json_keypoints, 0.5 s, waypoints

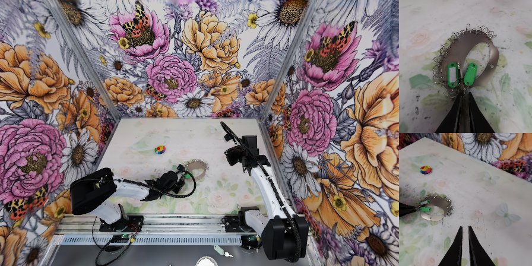R 298 -224 189, 61 41 -67, 56 -83 0, 11. L 223 25 23, 58 -46 -67, -62 -78 -1, 13. Camera -149 -83 875, 65 1 -76, 0 -100 0
{"right": {"points": [224.3, -273.4, 269.9, 289.1, -210.9, 189.0, 306.6, -236.6, 189.2]}, "left": {"points": [153.1, 80.0, 103.4, 212.9, 12.4, 22.6, 233.3, 38.1, 22.8]}}

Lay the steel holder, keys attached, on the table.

{"right": {"points": [223.2, -273.4, 270.0, 288.4, -211.4, 189.1, 305.5, -237.0, 189.2]}, "left": {"points": [145.1, 86.0, 117.4, 205.0, 18.6, 36.6, 225.1, 43.9, 36.9]}}
